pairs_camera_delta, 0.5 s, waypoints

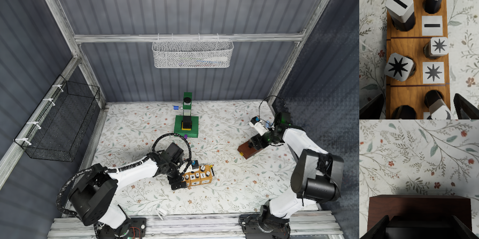R 400 109 917, -23 23 94, 86 -41 31, 80. L 18 275 839, 49 50 71, 15 76 -64, 92. Camera 880, -1 -63 -77

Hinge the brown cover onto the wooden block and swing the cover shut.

R: position x=-37 y=+4 z=-55 rotation rx=-2.9 ry=-7.8 rz=+10.5 grip=-42 | L: position x=+8 y=+6 z=+11 rotation rx=+0.8 ry=+0.3 rz=-1.0 grip=+1
